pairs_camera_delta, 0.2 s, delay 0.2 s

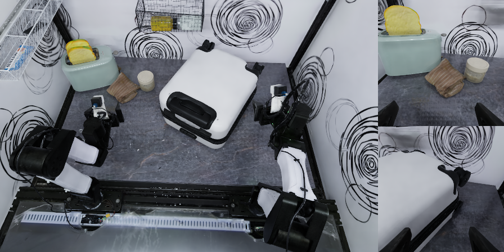R 279 -91 832, -22 -67 71, 97 -19 13, 74. L -337 -82 917, -9 -79 60, 100 -8 5, 92. Camera 894, 2 -51 -86

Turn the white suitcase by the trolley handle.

R: position x=-73 y=+14 z=-31 rotation rx=-7.2 ry=-5.8 rz=-15.2 grip=-30
